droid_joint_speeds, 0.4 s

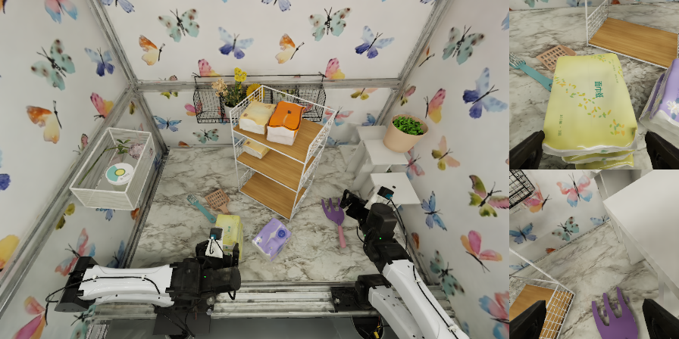R joints 3 39 22 -1 10 29, 296 -318 196, 94 -11 -32, -25 -88 -41, 89. L joints -87 42 27 -52 -55 -64, 151 173 139, 83 -17 -53, -19 -98 2, 89. Camera -118 60 878, 63 0 -77, -1 -100 -1

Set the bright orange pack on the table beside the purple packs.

[0.00, 0.00, 0.00, 0.00, 0.00, 0.00, 0.00, 0.05, 0.06, 0.67, -0.16, 0.11, 0.78, 0.07]
